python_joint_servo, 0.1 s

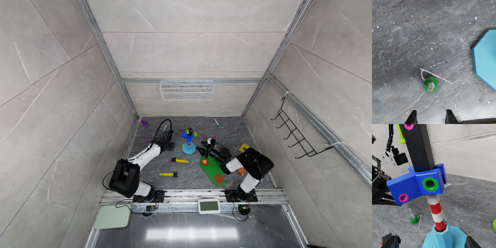R joints 31 100 18 82 -22 13, 303 -49 160, 60 80 0, 78 -59 -21, 68. L joints -22 83 51 -29 -4 -6, 328 184 108, 48 -12 -87, -25 -97 0, 28. Camera -122 65 910, 65 -1 -76, -1 -100 0
right.servo_j([0.544, 1.744, 0.320, 1.423, -0.382, 0.219])
right.gripper.move(0.068)
left.servo_j([-0.382, 1.441, 0.892, -0.502, -0.073, -0.107])
left.gripper.move(0.028)

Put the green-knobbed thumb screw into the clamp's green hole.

right.gripper.move(0.069)
left.servo_j([-0.382, 1.446, 0.892, -0.498, -0.072, -0.107])
left.gripper.move(0.027)
